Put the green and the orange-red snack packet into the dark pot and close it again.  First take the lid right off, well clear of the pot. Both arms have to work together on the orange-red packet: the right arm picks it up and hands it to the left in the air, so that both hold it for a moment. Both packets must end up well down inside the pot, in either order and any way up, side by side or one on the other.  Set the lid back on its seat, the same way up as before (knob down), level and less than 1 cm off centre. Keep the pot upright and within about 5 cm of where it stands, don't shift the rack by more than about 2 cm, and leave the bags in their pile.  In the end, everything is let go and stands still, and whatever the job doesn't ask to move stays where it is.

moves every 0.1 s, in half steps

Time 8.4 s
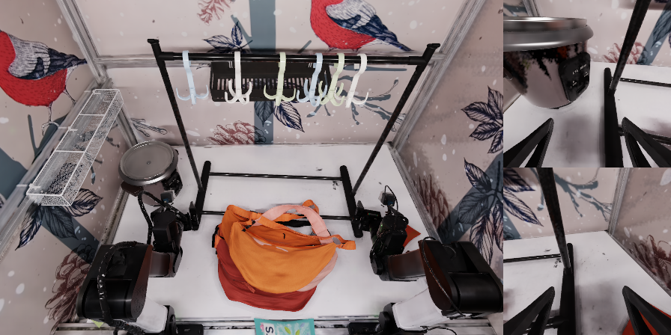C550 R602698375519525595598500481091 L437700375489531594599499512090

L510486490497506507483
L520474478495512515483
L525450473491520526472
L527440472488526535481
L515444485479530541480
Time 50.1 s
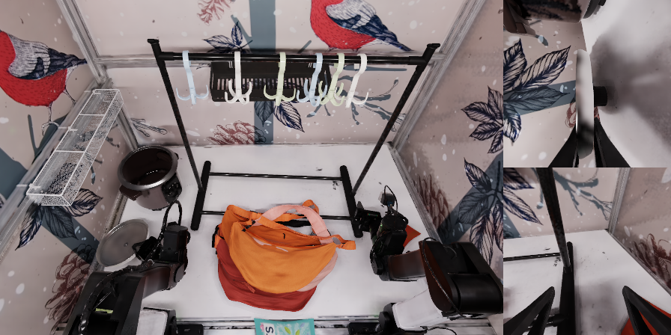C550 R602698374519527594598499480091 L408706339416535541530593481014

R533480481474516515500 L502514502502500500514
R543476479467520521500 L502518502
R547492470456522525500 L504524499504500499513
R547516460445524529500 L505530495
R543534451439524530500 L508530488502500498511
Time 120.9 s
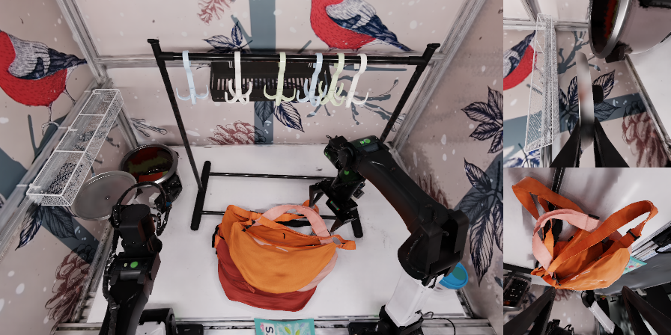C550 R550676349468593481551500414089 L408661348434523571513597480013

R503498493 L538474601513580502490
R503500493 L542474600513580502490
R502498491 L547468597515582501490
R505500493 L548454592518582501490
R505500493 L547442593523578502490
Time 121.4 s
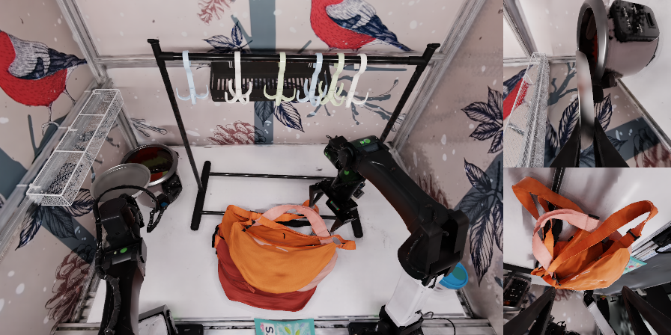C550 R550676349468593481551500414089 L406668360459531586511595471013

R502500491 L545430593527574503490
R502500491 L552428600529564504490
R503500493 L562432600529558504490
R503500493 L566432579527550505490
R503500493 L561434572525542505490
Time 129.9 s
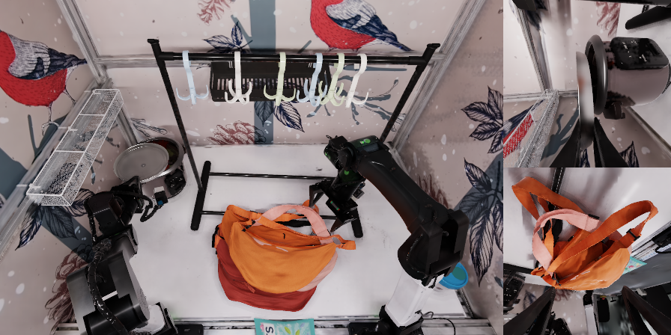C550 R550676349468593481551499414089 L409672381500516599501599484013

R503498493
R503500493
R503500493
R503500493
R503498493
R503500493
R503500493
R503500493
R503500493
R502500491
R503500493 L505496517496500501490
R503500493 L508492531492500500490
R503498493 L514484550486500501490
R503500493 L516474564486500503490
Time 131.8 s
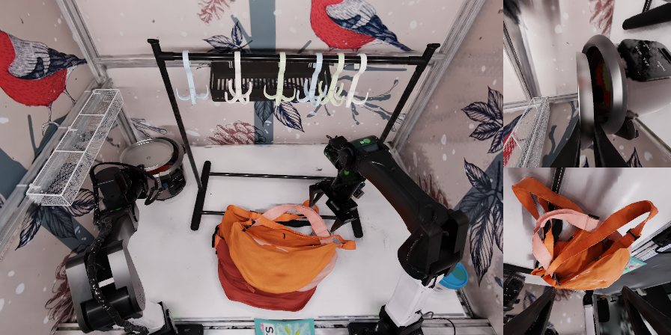C550 R550676349468593481551499414089 L411671391498530595502595470013

R503498493 L512492532493502503490
R503498493 L511494524494502503490
R502500491 L510502518
R503500493 L509510515
R503500493 L509514515
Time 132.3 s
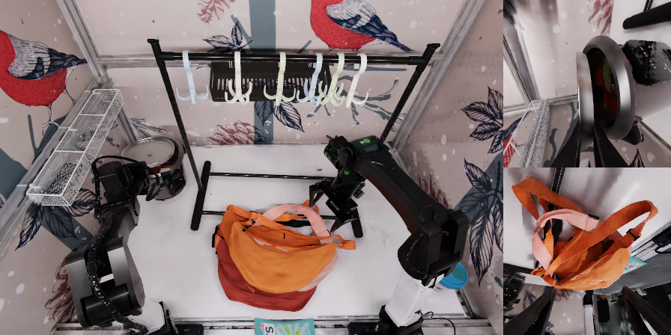C550 R550676349468593481551499414089 L411670394498533594501594467013

R502498491 L509518515
R503500493 L509522513
R503500493 L509522513
R503500493 L510520510
R503500493 L510520508
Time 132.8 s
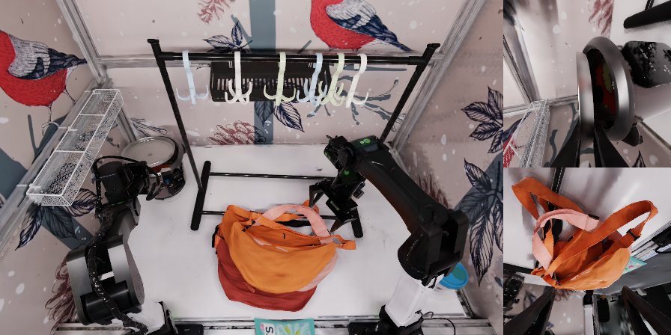C550 R550676349468593481551499414089 L411670395498532595500595468013

R502500491 L510520508
R502500491 L510520508
R503500493 L510520508
R503500493 L509518506
R503500493 L507516503
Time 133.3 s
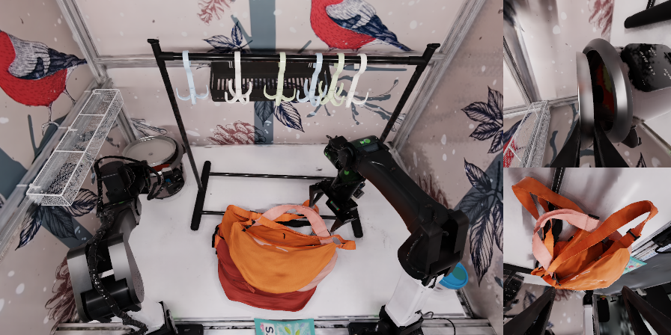C550 R550676349468593481551499414089 L412671396498531595499595469013

R503498493 L506516499495500497490
R505500493 L506516499495500497490
R503500493 L504516499495502497490
R503500493 L504514499495502497490
R503498493 L504514497495502497490
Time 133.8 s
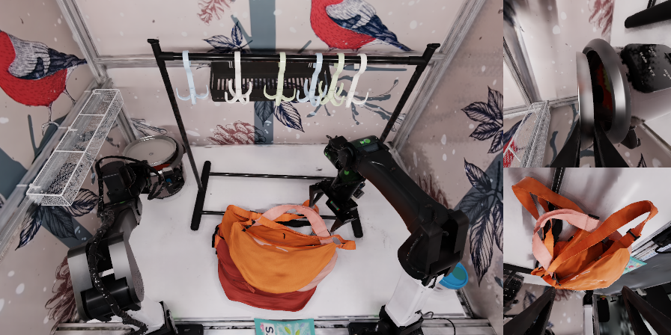C550 R550676349468593481551499414089 L412671396498531595499595469013

R503498493 L504514497495502497490
R502500491 L504514497495502497490
R502500491 L504512497495502497490
R503500493 L503512495495500497490
R503500493 L503512495495500497490
R502500491 L503512495495500497490
R503500493 L504512497495500497490
R503500493 L504512497495500497490
R503500493 L503512495495500497490
R502500491 L503512495495500497490
R503500493 L504512497495500497490
R503500493 L504508497
R503500493 L502508498
R502500491 L502504498
R503500493 L502500498500502498490
R503498493 L502496498
R503498493 L502492498502502498490
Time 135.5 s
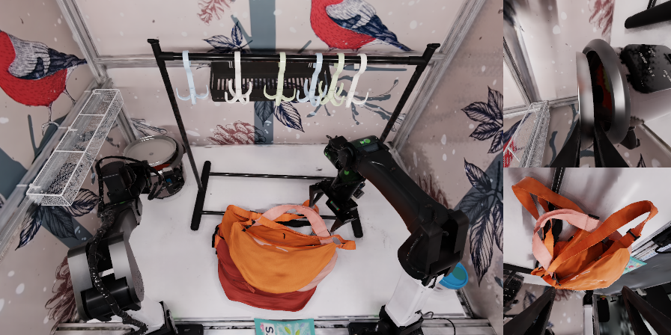C550 R550676349468593481551499414089 L412671396498531595500595469013

R503500493 L502492498
R503500493 L502490498
R503500493 L504490501
R503500493 L505490505
R503498493 L506490509
R503500493 L507490513
R502500491 L507492513
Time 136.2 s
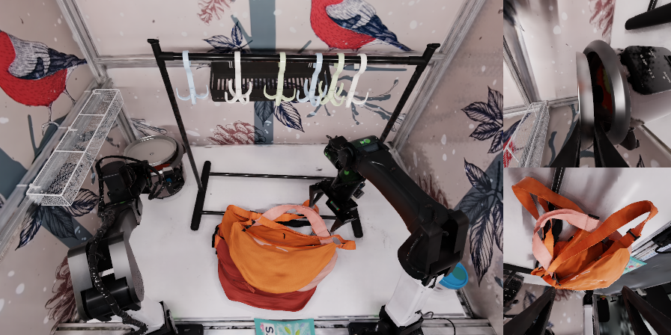C550 R550676349468593481551499414089 L412671396499531595501595469013

R503500493 L507492513
R503498493 L504494509
R503500493 L502498510
R503500493 L502500510
R502500491 L502502508
R503500493 L502500508
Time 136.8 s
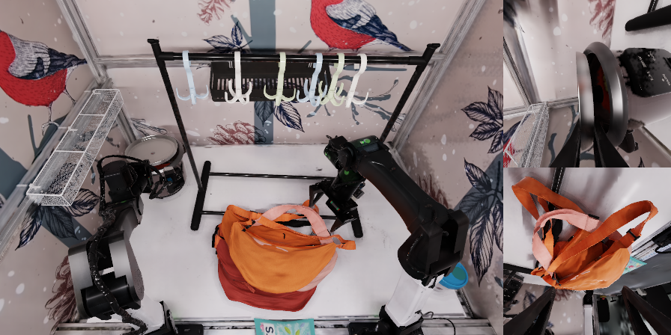C550 R550676349468593481551499414089 L413671397499531595501595469013

R503500493 L501500506
R503500493 L501500506
R503500493 L501500506
R503498493 L501500506
R503500493 L501500506
R503500493
R503500493
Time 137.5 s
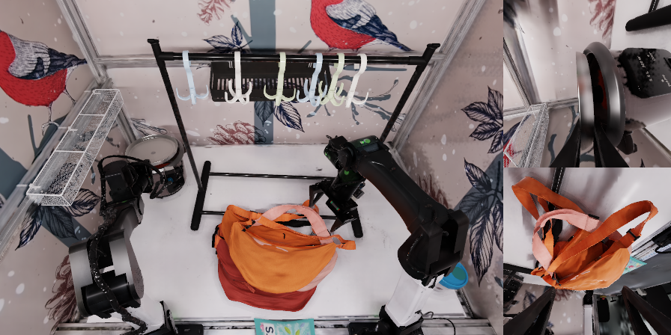C550 R550676349468593481551499414089 L413672398499531595501595469013

R503500493
R503498493
R503500493
R502500491
R503500493
R503500493
R503500493
R503500493
R503500493
R503500493
R503500493
R502500491
R503498493
R502500491
R502498491
R503500493
R503500493
R503498493 L497498496
R503500493 L497498494
R503498493 L496498491
R503498493 L495498487
R503500493 L497498484
R502500491 L496496480
R503498493 L496498478
R503500493 L494498479
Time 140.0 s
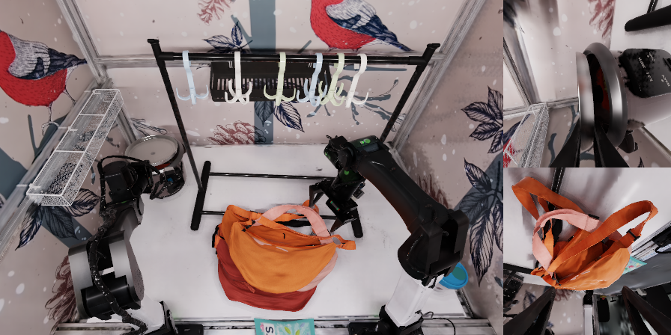C550 R550676349468593481551499414089 L413672397499531595501595469013

R503500493 L495498483
R503500493 L495498487
R502498491 L495498487
R503500493 L496498489
R503500493 L496496491
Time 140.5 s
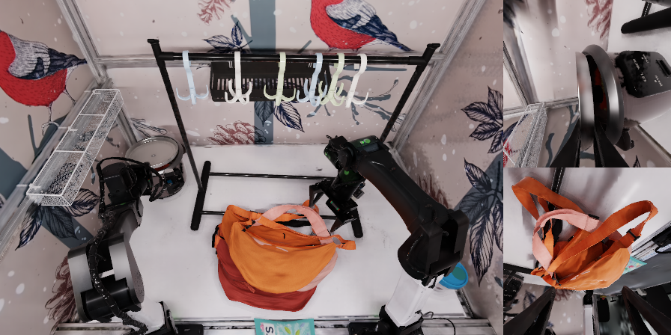C550 R550676349468593481551499414089 L413673395500532595502595468013

R502500491 L499494496
R502500491 L497492496505500505490
R503498493 L498492498505500505490
R503500493 L498492500
R503500493 L498488502
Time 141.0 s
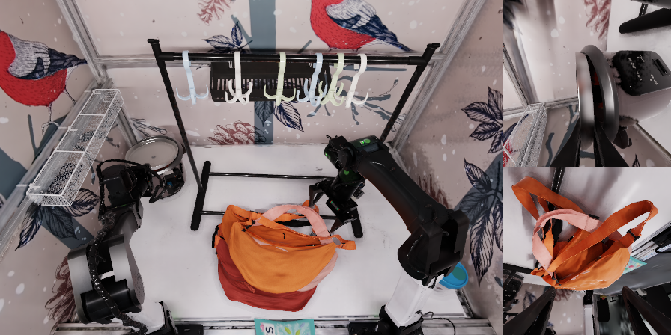C550 R550676349468593481551499414089 L413673394500532595501595468013

R503498493 L498488502
R503498493 L498488502
R503500493 L498488502
R503500493 L498490502
R503500493 L496490503
R503498493 L498490502
R503500493 L498490502
R503500493 L498490502
R503500493 L496490503
R503500493 L498490502
R503500493 L498490502
R503500493 L498490502
R503500493 L496490503
R502500491 L498490502
R503498493 L498490502
R503500493 L498488502
R503500493 L496486503
R503500493 L497482505
R503498493 L497478505
R503498493 L495478507
R503498493 L496478509
R502500491 L494478511
R503500493 L492480512
R503498493 L492480514
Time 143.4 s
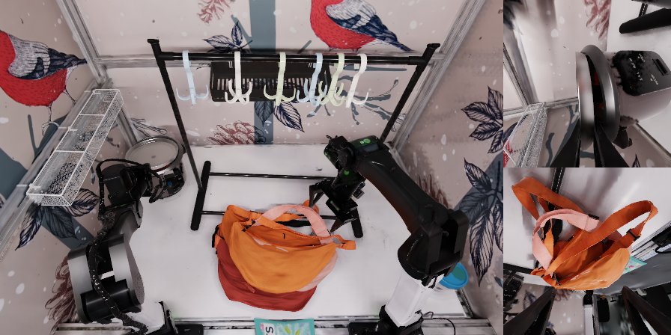C550 R550676349468593481551499414089 L413673395500532595501595468013

R503498493 L491480516
R502500491 L491480516
R502500491 L492482514
R503500493 L492482512
R503500493 L494482511
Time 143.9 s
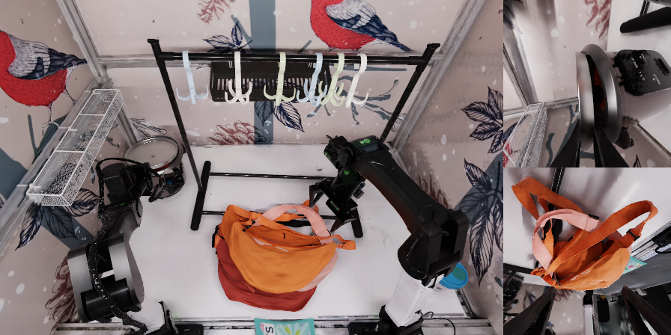C550 R550676349468593481551499414089 L413673395500533595501595467013

R503498493 L494482511
R503498493 L494484509
R502500491 L495486507
R502500491 L496486503
R502500491 L496486503
R503500493 L496486503
R505500493 L496488503
